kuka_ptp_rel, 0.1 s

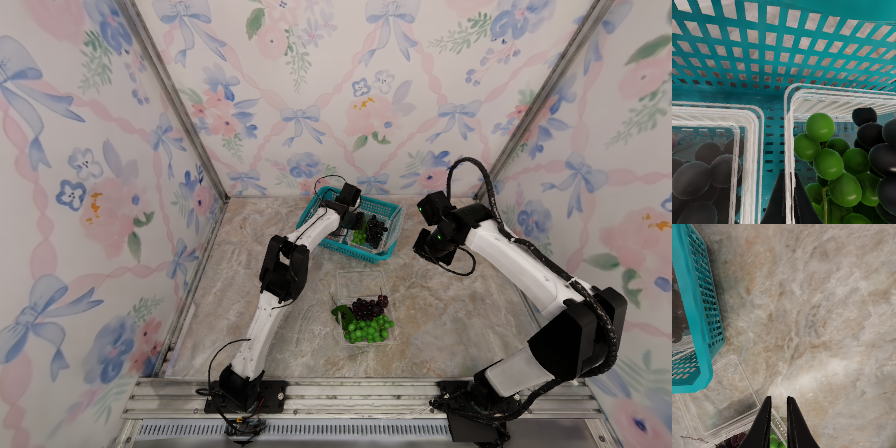R joints 21 95 86 -68 6 52, 334 -194 174, 25 -2 -97, -50 -86 -12, 10. L joints -28 144 128 -37 2 -12, 552 0 64, 49 -32 -81, -34 -93 16, 4. Camera -49 74 797, 63 0 -78, 0 -100 0

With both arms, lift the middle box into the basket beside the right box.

R: PTP_REL {A1 -0.63, A2 -0.19, A3 -1.27, A4 2.69, A5 -0.66, A6 -4.44}
R: GRIP(6.5)
L: PTP_REL {A1 -0.01, A2 -0.05, A3 -0.20, A4 0.10, A5 0.00, A6 0.01}
L: GRIP(0.0)
